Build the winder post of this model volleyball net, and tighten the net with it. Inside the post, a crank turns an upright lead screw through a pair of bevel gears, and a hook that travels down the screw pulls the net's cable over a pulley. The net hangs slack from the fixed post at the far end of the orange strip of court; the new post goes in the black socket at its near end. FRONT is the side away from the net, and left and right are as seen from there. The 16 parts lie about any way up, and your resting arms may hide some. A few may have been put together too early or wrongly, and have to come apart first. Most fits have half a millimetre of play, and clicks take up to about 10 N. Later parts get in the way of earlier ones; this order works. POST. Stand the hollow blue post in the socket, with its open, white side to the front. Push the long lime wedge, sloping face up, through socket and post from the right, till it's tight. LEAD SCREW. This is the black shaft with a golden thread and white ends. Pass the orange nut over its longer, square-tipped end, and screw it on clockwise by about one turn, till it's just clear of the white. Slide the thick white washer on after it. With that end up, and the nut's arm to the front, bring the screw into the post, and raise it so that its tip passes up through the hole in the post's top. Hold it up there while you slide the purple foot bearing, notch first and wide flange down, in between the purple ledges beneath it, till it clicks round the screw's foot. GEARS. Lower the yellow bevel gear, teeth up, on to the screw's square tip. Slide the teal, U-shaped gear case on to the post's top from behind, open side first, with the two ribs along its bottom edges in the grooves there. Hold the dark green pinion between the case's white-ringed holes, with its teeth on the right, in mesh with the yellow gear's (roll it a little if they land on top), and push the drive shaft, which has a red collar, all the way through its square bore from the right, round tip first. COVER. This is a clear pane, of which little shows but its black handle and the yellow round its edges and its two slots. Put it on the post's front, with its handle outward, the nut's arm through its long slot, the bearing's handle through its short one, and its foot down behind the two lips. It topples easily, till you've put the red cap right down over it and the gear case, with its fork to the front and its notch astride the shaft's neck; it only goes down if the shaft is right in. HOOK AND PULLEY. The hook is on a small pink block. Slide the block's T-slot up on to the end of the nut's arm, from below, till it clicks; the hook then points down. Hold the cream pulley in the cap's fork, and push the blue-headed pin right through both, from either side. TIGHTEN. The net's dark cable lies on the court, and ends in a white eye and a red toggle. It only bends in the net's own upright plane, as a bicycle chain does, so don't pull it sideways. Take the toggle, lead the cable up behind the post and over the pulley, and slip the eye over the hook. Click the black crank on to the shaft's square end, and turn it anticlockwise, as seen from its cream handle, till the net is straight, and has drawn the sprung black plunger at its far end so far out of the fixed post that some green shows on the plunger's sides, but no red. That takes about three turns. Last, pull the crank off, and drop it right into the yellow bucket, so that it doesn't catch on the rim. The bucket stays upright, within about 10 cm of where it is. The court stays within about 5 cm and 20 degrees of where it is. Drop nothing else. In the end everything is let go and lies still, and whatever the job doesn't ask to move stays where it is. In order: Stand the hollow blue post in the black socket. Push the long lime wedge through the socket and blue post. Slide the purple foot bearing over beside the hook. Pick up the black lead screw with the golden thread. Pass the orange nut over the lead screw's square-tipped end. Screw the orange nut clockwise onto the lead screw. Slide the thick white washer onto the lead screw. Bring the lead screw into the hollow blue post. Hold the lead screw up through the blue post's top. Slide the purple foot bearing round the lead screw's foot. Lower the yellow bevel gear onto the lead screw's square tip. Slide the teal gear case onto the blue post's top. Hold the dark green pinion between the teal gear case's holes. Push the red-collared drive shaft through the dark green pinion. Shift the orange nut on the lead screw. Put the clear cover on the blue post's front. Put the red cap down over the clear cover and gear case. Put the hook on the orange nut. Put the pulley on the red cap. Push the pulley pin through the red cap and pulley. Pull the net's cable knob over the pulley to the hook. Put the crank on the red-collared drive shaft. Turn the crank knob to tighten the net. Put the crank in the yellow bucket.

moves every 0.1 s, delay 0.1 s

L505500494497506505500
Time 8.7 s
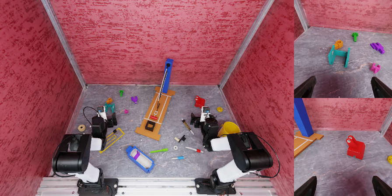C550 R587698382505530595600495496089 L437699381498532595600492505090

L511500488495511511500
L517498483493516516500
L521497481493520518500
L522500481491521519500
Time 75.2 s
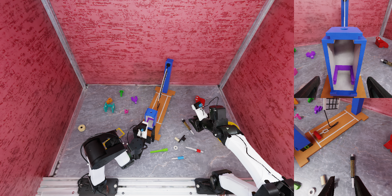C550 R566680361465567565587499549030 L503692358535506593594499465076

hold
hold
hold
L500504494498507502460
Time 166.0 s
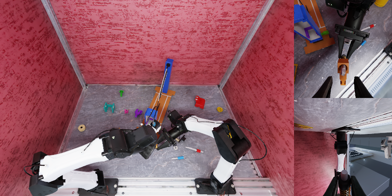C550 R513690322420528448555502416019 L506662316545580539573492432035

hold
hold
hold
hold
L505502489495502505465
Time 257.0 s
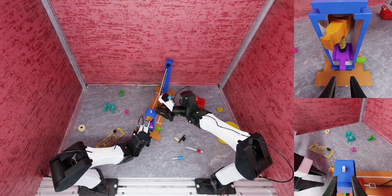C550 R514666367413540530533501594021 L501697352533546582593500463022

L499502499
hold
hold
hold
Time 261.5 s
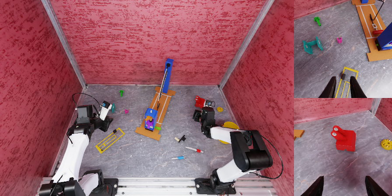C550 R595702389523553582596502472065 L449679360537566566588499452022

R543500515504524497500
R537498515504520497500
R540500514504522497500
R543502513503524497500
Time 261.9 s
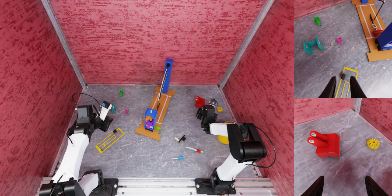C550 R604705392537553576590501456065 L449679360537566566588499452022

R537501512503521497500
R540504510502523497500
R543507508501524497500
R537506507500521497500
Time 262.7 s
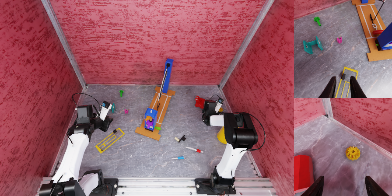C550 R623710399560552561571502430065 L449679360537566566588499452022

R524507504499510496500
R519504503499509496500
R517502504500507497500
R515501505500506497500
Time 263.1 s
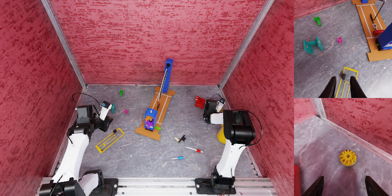C550 R627713401564552557567501425065 L448679360536566566588499452022

R515503504499505497500
R515505505499504497500
R514505505499504497500
R513504505499503497500
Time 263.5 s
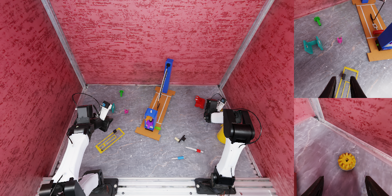C550 R630714402565552556565501424065 L448679360536566566588499452022

R510501505500503497500
R508499504500502497500
R507498504500502497500
R507498504500502497500
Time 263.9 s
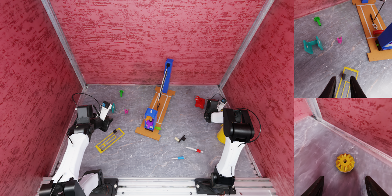C550 R631715402565552555564500423065 L448679360536566566588499452022

R506498504500502497500
R506498504500502497500
R506499502500502497500
R505499500500502497500
R504499499
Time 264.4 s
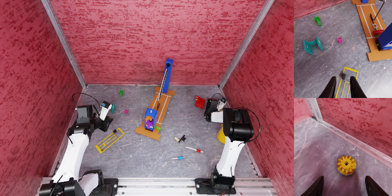C550 R632715403566551555564500423065 L448679360536566566588499452022

R503498500
R501498500
hold
hold
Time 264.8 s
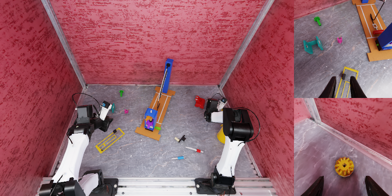C550 R633714403568550554563499422065 L448679360536566566588499452022

hold
hold
R504505504
R508509507
R511511508
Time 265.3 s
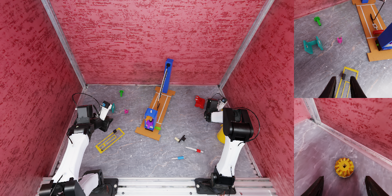C550 R633715403568550554563499422065 L448679360536566566588499452022

R510509508
R506506508
R504504510
R502504509500498502500
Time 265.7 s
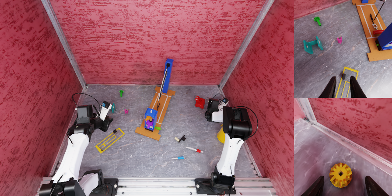C550 R637718405570549552561498421065 L448679360536566566588499452022

R501505507500498502500
R501505506500498502500
R501508505499497502500
R501507505499497502500
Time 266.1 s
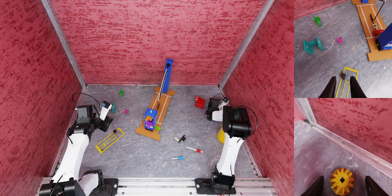C550 R639718407570549552561498421065 L448679360536566566588499452022

R499505504499497502500
R498503504500497502500
R496502503500497502500
R496502503500498502500
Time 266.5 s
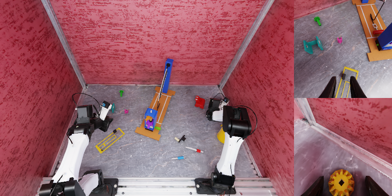C550 R640719407570549552561498421065 L448679360536566566588499452022

R497502503500498502500
R497502502
R498502501
R498502500
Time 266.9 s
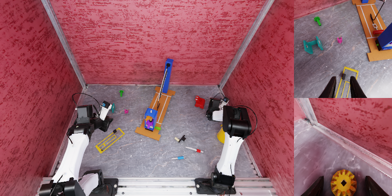C550 R639719408568550554562499422065 L448679360536566566588499452022

R499502499
R500502499
hold
R500502499
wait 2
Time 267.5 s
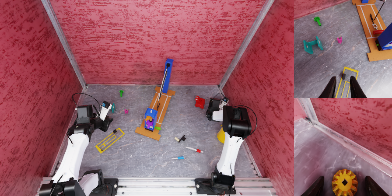C550 R639720408568550554563499422065 L448679360536566566588499452022

hold
hold
hold
R500499500500500500460
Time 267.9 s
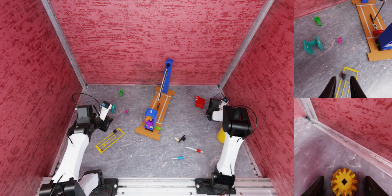C550 R639720408568551553563498422065 L448679360536566566588499452022

R500499500500500500460
R500499500500500500460
R500499500500500500460
R500499500500500500460
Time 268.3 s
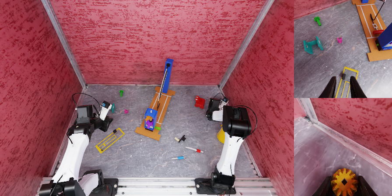C550 R639720408568551553563498422042 L448679360536566566588499452022

R500499500500500500460
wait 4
R500490500
R500481499
R490468497497494500490
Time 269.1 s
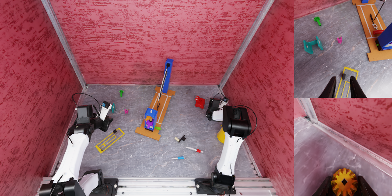C550 R639720408567551553563498422042 L448679360536566566588499452022

R479455495495489500490
R469452494493482500490
R463460492491478500490
R457476489488474500490
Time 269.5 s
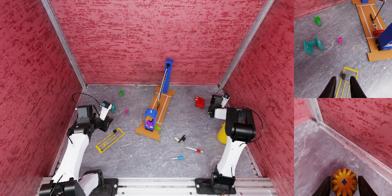C550 R634707407561554558571495430042 L448679360536566566588499452022

R456488486485473500490
R456491485484472499490
R456486486486472499490
R455482486488471499490
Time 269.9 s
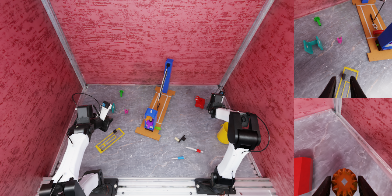C550 R624705404548563562584488448042 L448679360536566566588499452022

R455481486489471499490
R455483485489471500490
R454484484489471500490
R454483484490470500490
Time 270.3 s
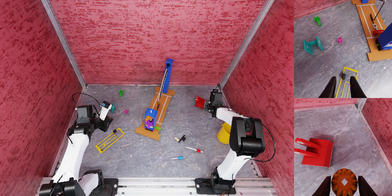C550 R612700401531570564595483473042 L448679360536566566588499452022

R454479486492470500490
R454474488494469500490
R453472489495469501490
R453472489496469501490
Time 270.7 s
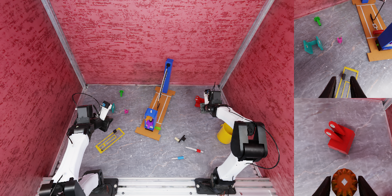C550 R598697396511578561598483504042 L448679360536566566588499452022

R453473487496469502490
R453474485496469502490
R452473484496468503490
R452472483497468503490
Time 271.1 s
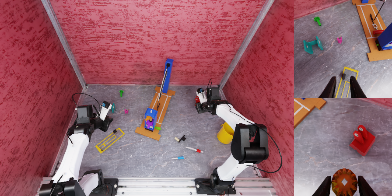C550 R586692393494583556594486531042 L448679360536566566588499452022

R451472483498468504490
R451474481498468505490
R451474480498468505490
R451475480498468506490
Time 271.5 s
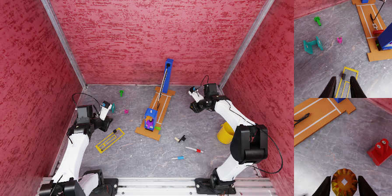C550 R575687391479584550584489554042 L448679360536566566588499452022

R451477479498468507490
R450481478497468507490
R450486478496468508490
R450487477496468508490
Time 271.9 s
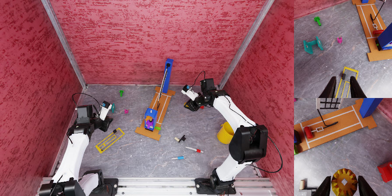C550 R562679387462583542566493575042 L448679360536566566588499452022

R450486476496469509490
R450483475497469510490
R450482475497469512490
R450481474497469513490
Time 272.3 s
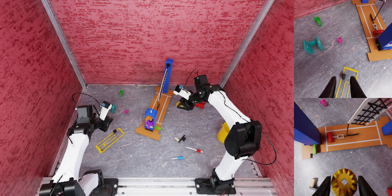C550 R548674384447581527543498590042 L448679360536566566588499452022

R450482473497470513490
R464487476497477511490
R464486476497478511490
R462484476497477513490
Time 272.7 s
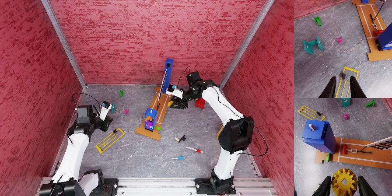C550 R536670380436576513520500598042 L448679360536566566588499452022

R468486480498481511490
R463485477498479513490
R462483475497478514490
R468484480497482512490
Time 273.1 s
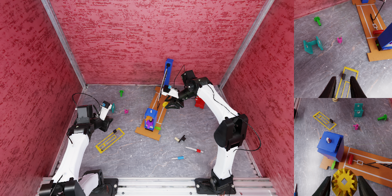C550 R527666377429570502502500600042 L448679360536566566588499452022

R465484477497481514490
R465484475496481514490
R468483478496482514490
R469490478496483513490
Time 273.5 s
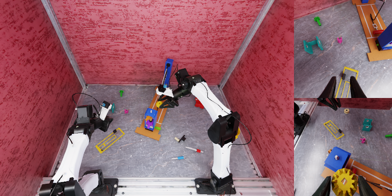C550 R515662374423562489484497599042 L448679360536566566588499452022

R474496478495485512490
R477499479495487512490
R479498482496488511490
R485496486496491509490
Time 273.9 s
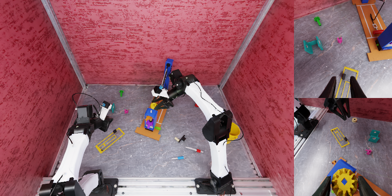C550 R509662371420557480473497596042 L448679360536566566588499452022

R489499489497494508490
R493502490496496506490
R495504490496496505490
R495502490497497505490
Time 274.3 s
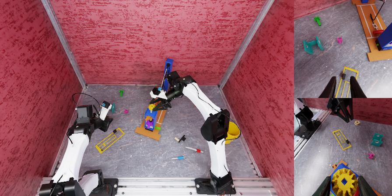C550 R507665370420555477471497596042 L448679360536566566588499452022

R495501491498497506490
R495502490497497505490
R495495490499497506490
R496491490499497505490
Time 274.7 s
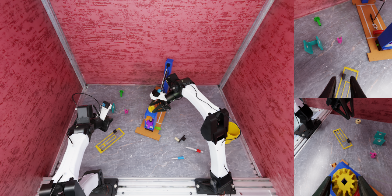C550 R507668370420554476470498595042 L448679360536566566588499452022

R497491489499497505490
R498491489499497504490
R498491490499497504490
R498491489499497503490
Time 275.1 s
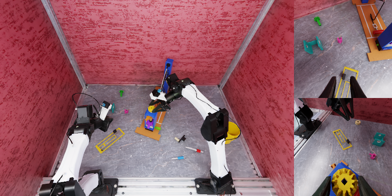C550 R507668371419553476470498595042 L448679360536566566588499452022

R498491490498498503490
R498492491498498503490
R500492493
R501492496
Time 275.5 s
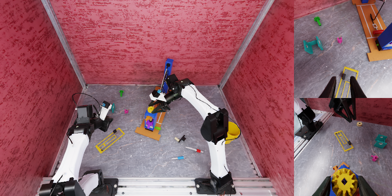C550 R506668369418551474468498595042 L448679360536566566588499452022

R501495497
R501498499
hold
hold
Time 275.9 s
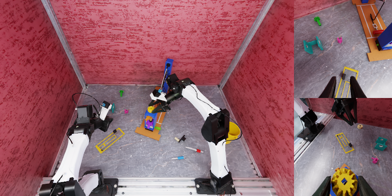C550 R506666368418550473468498595042 L448679360536566566588499452022

R500502501
R500502501
R500502501
R500502501
R500502501
R500501501
hold
R501503503
R502505505500501499490
R502505505
R501504504
R501504503
R500504503
R500505503
R500504503
R500504503
R500504503
R500504503
R500504503
R500504503
R500504503
R500503502
R500502502
R501501501
